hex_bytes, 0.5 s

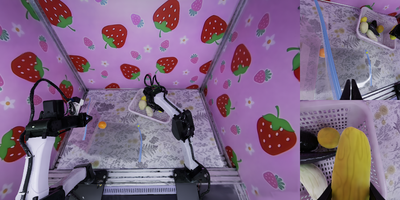R 89 753 535, 37 88 31, 82 -15 -56, 46. L -328 582 345, 35 72 60, 93 -34 -13, 3. Camera 900, 0 78 63, 100 0 0

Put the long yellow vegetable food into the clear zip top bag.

6E57856A99AD7F35FEFCD800800800800800800FFF
